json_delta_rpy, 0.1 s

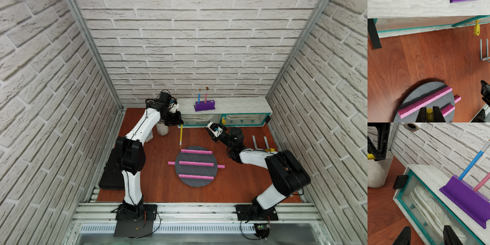R 412 -81 189, 76 64 -10, 60 -64 48, 34. L 433 82 194, 24 -59 -77, -18 -81 56, 8. Camera -117 65 879, 63 0 -78, 0 -100 0

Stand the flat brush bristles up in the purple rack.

{"right": {"position": {"x": -7.3, "y": 0.9, "z": -3.3}, "rotation": {"roll": -0.8, "pitch": -1.2, "yaw": 1.2}}, "left": {"position": {"x": -5.3, "y": -4.9, "z": -4.4}, "rotation": {"roll": -0.3, "pitch": 2.1, "yaw": -0.2}, "grip": 0.00}}
